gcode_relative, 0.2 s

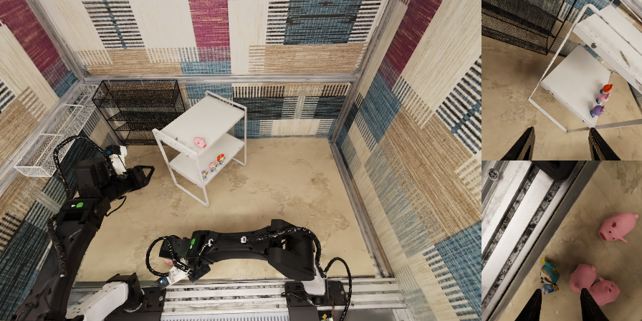R 84 112 71, 5 25 -97, 82 54 18, 39. L 330 254 299, 81 -32 -48, -7 -88 47, 52. Camera -117 -60 898, 63 -1 -78, -3 -100 -1

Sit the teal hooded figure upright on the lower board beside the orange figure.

T1 G91 G1 X0.3 Y0.4 Z0.3 A0.1 B0.2 C0.1 S38.3
T2 G91 G1 X0.0 Y0.0 Z0.0 A0.0 B0.0 C0.0 S53.4
